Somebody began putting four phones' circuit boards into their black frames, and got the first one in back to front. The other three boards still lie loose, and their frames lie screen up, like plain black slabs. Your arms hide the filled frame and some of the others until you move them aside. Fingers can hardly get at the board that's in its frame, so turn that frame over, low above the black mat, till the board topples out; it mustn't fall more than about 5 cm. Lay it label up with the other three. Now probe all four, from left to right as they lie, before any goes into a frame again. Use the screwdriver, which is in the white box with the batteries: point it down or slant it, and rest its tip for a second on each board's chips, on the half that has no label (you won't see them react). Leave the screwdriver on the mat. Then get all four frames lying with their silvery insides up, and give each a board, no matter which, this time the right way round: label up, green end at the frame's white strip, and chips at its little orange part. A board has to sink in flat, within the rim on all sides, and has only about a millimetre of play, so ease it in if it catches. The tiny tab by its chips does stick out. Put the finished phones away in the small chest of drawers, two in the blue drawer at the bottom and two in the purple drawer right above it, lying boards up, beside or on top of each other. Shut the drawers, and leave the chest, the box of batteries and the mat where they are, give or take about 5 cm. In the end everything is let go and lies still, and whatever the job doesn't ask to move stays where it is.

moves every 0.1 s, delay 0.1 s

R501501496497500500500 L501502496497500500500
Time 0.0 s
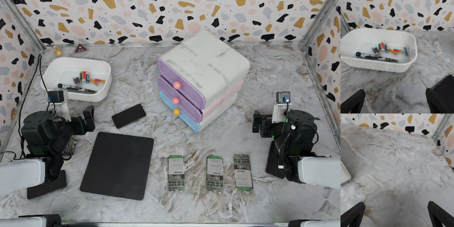C560 R580656342511545588599485496089 L424650344505539592600496497090

R501503492494501501500 L502504493494500500500
R501513472480501502483 L502517474479500501483
R500520454469501504483 L503528457467500501483
R500512445465501506490 L503520448462500502491
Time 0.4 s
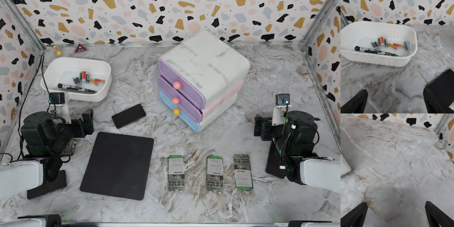C560 R580658336511556582599485497073 L425652338505550586600495497073

R500504442464502507500 L503514444460499503500
R499495438464502508500 L503504440460499504500
R497489435463502509500 L503498436459499504500
R497483432462503510500 L502490433458499504500
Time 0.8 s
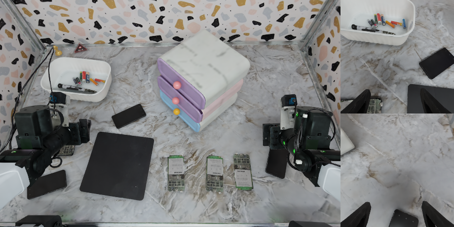C560 R581653325510574567599488499072 L426650328505571570600497497073

R497478430462503511500 L502484431458498505500
R497474438466503510500 L503479438462498504500
R498470445471503509500 L503477445466498504500
R498474466482501507500 L501482465476498503500
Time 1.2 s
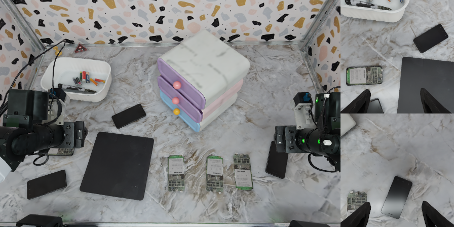C560 R582641310505591541600496497072 L429639314503590543600499496073

R500479484491501504500 L502484483487498502500
R499491491494500503500 L500491490493498501500
R498496493496499502500 L499495493496498501500
R498497494497499502500 L498497494497498501500
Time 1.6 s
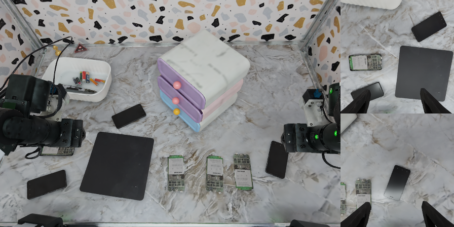C560 R583637307504594535600498496072 L430636311502594534600499497073

R498497496 L498497495497499501500
R498496497 L498497496
R499496498 L498497497
R499496498 L498497497
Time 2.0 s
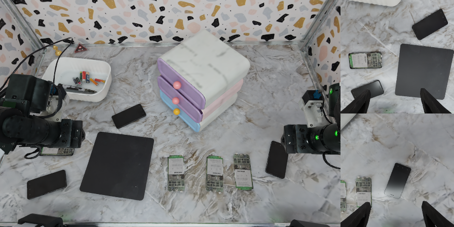C560 R582637307503594534600498496072 L430635311502594533600499497073

R499498499 L499498498
hold
hold
hold
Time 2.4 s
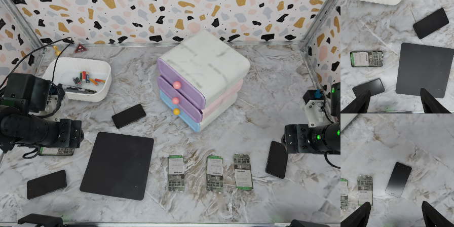C560 R582636306502594533600499497072 L430635310501595532600500498073

hold
hold
L498502502502496501500
L495503504504491502500
L488508510508479505516
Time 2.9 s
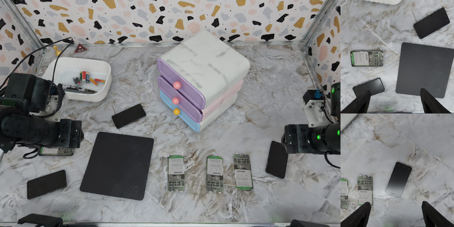C560 R582636306502594533600499497072 L430635310500595532600500499073

L481513514511469508516
L478520512513459509509
L476522512514452509500
L476527509513448508500
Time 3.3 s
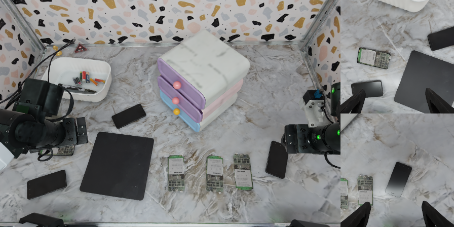C560 R582636306502594533600499497072 L426639312484592536596507525088

L475528507513446508500
L475529504513446508500
L475528502513446509500
L474529500513447509500
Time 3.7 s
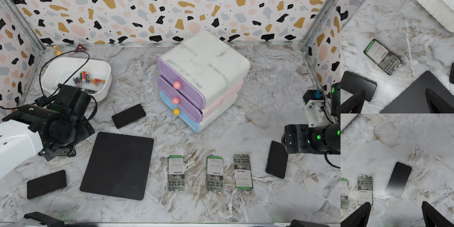C560 R582636306502594533600499497072 L421650315457586527568511573089

L474527498513447510500
L478523501514450509500
L480520503514453509500
L483521502512463507500
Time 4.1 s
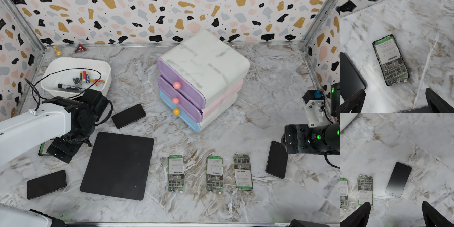C560 R582636306502594533600499497072 L417660317442581511526506596089

L484521500509470506500
L487520497506482504500
L491520498504489503500
L491517496501495503500
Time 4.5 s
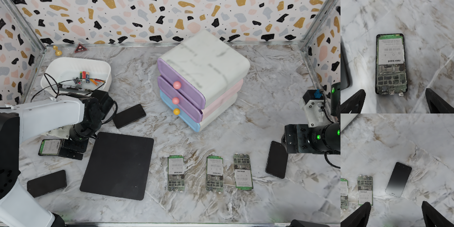C560 R582636306502594533600499497072 L416667319439579504503497600089

L490517491497497504500
L489513487495498504500
L489509485494498504500
L489505485495499504500
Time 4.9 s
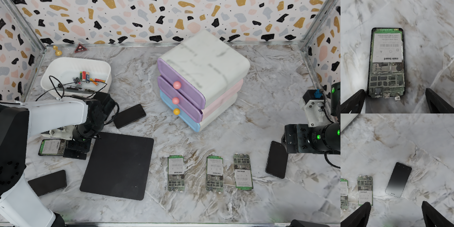C560 R582636306502594533600499497072 L416670320439579504501496600089

L490504486495499504500
L490504486494499504500
L490503487495499504500
L490503487495499504500
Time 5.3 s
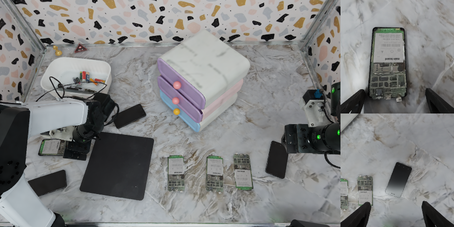C560 R582636306502594533600499497072 L416671319439579504501496600089

L490503487495499504500
L491502489495499503500
L494501492496500502500
L497501494497500501500
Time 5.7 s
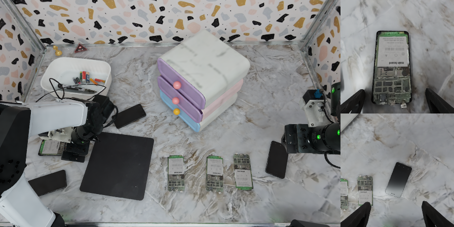C560 R582636306502594533600499497072 L414671318437577502500498600089

L499501495
L500500497
hold
hold
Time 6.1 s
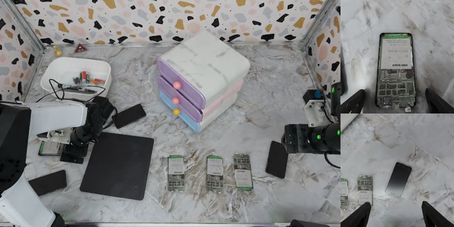C560 R582636306502594533600499497072 L413671316436577500500500600089

hold
hold
L501500500500500500460
L501500500500500500460
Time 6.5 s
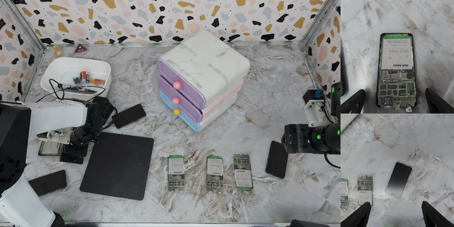C560 R582636306502594533600499497072 L413671316436577500500500600070

L501500501500500500478
L501500500500500500492
L501500501500500500492
L501500500500500500492
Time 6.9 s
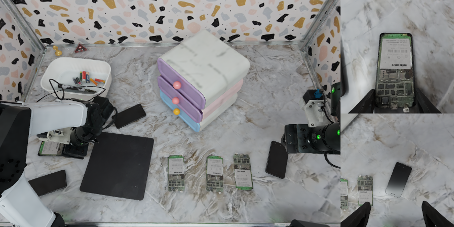C560 R582636306502594533600499497072 L413671316436577500500500600057

L500499501
L500498501
L501497505500503500490
L501496509501506500490
L501496516502510500490
L502496523503513499490
L502496522504513499490
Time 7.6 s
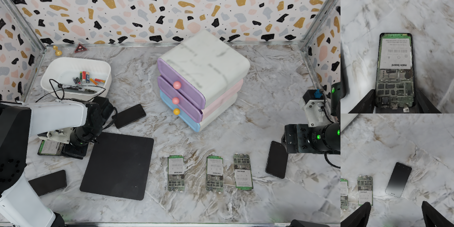C560 R582636306502594533600499497072 L413671317436576501506504600056

L502496518503511499490
L501496514504508499490
L501497511504505499490
L501497509505503499517
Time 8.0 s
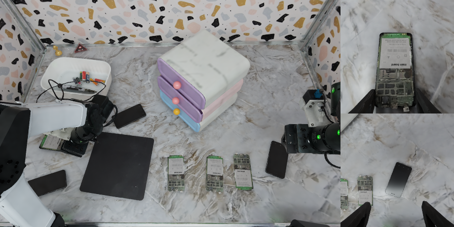C560 R582636306502594533600499497072 L413671319436576506514505599056

L501497508505502499517
L501495506505501500512
L500493505504501501500
L499491504504500506500
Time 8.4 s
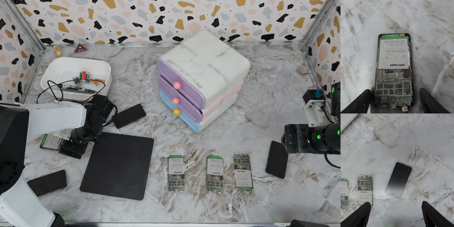C560 R582636306502594533600499497072 L413671320436576508516503599072

L498490503504500511500
L498492504505500516500
L500495503505500518500
L501501503505499515500
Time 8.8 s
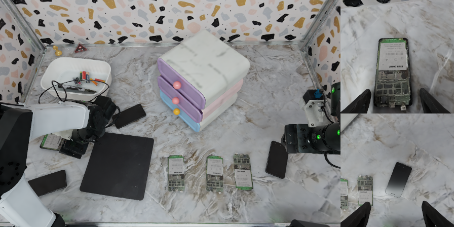C560 R582636306502594533600499497072 L413670321429569511517502599072

L501503504505498511500
L500501504504498507500
L500501503503499504500
hold
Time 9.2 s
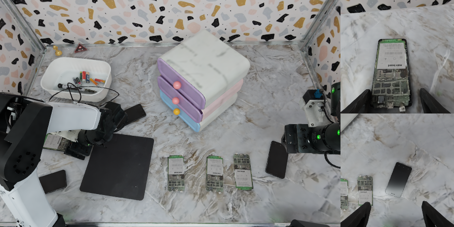C560 R582636306502594533600499497072 L413671321423563512516501599072

hold
hold
hold
hold
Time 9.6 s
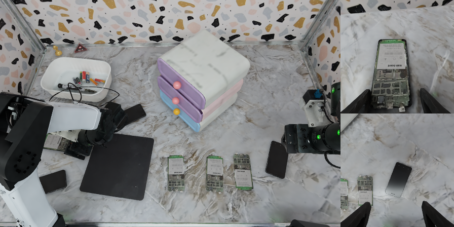C560 R582636306502594533600499497072 L413671321423562512516500599072

hold
hold
hold
hold
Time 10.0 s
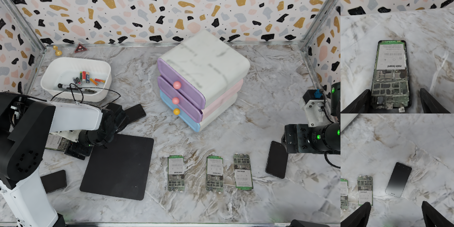C560 R582636306502594533600499497072 L413671321422561513516500599072

hold
L501499500
L501496500
L501493498
L501489496498500498500
L501491494
L501493495500500497500
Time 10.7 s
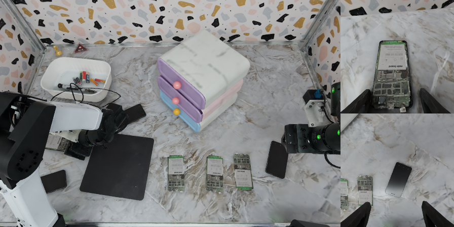C560 R582636306502594533600499497072 L413671320422561511516502599072

L501497497
L501501496
L500502497
L501502498
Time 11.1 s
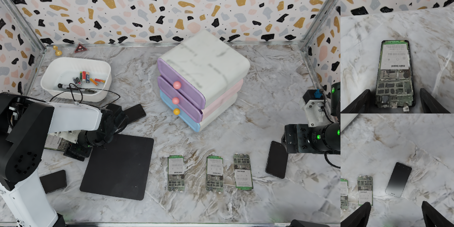C560 R582636306502594533600499497072 L413671320422562511515502599072

hold
hold
hold
hold
hold
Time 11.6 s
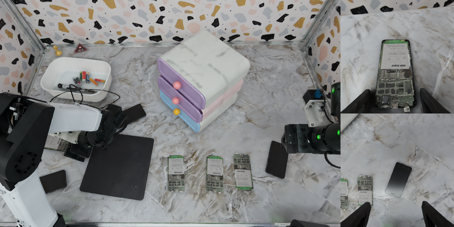C560 R582636306502594533600499497072 L413671319422562512515501599072

hold
hold
hold
hold
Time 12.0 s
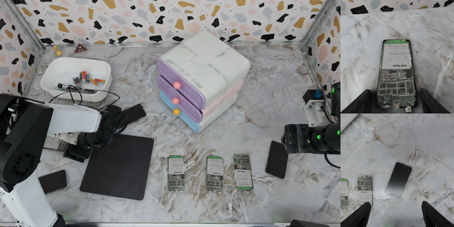C560 R582636306502594533600499497072 L413671319423562512516500599072

hold
hold
hold
hold
L500500501500499500476
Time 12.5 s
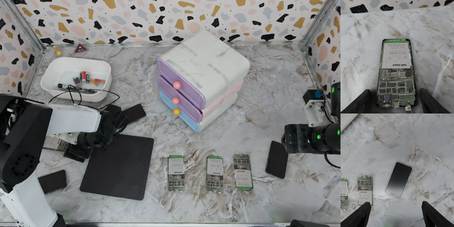C560 R582636306502594533600499497072 L413671319423563512516500599072

L500500501500499500476
L500500501500499500487
L500500501500500500492
L500499501500500500460
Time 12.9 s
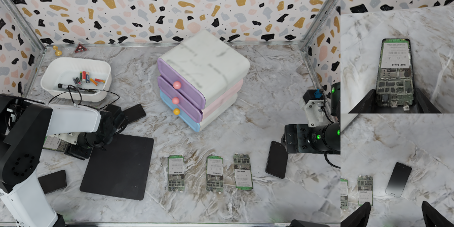C560 R582636306502594533600499497072 L413671319423563512516501599056

L500498501499500500460
L499492499498500501460
L499485497
L502475489494500499490
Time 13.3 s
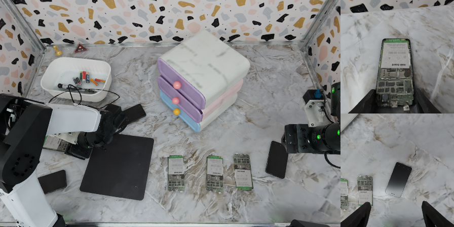C560 R582636306502594533600499497072 L413671319424564511515501599056

L504466482490500498490
L521461476488501492490
L535463471487503487490
L554467466486505480490
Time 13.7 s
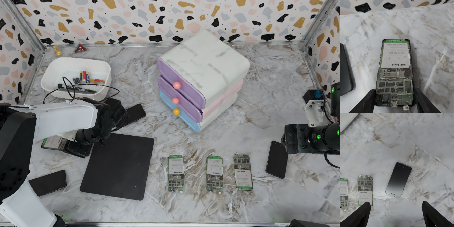C560 R582636306502594533600499497072 L421662317432573509517503599056

L564471462486506476490
L570473462486507474490
L572474462486507473490
L572473463486507472490
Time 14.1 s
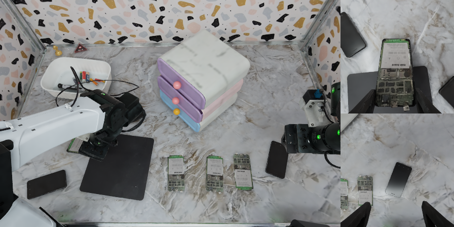C560 R582636306502594533600499497072 L446654309458590508528505596056

L573473465487507471490
L574473467488508471490
L574473469489508470490
L561477476489508470490
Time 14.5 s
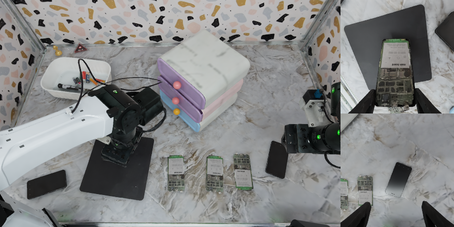C560 R582636306502594533600499497072 L472647302490599501540503592056

L549480483490506470490
L526488493490505471490
L509492501491504471490
L492498506490503473490
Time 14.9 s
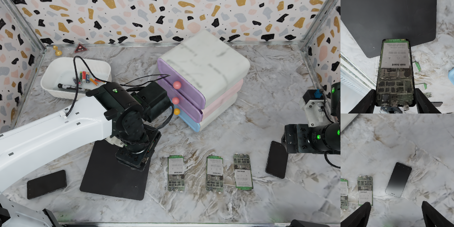C560 R582636306502594533600499497072 L482643298518598490543501590056

L486501505490504475490
L487502504490506476490
L487501502491506476490
L487500501491506476490
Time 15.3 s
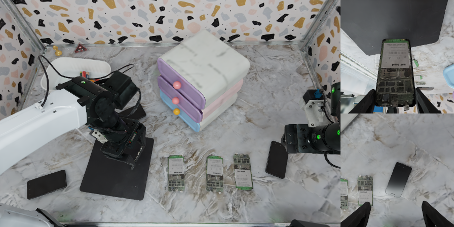C560 R582636306502594533600499497072 L476644301540589479541503591056

L486501500490505476490
L486501500489505476490
L485502498487505477490
L486502497489504479490
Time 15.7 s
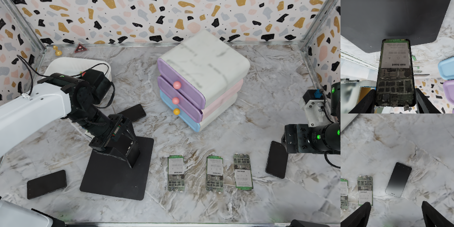C560 R582636306502594533600499497072 L470645305558577472542501591056

L487501497490504480490
L491500498494504485490
L494501499496504489490
L498498498498503493490
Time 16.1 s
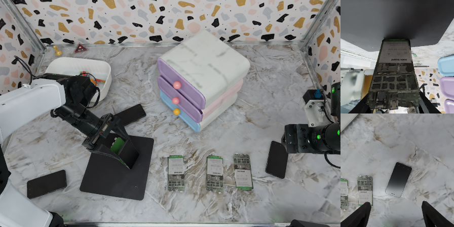C560 R582636306502594533600499497072 L466647306568566467544501590056

L499497497498502495490
L500497497498501497490
L500498497497500498490
L500498497497500498490
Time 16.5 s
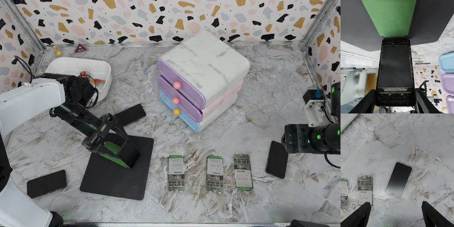C560 R582636306502594533600499497072 L466647306569564466546498589056

L499498497497500498490
L499498497497500499490
L499498498
L500499498
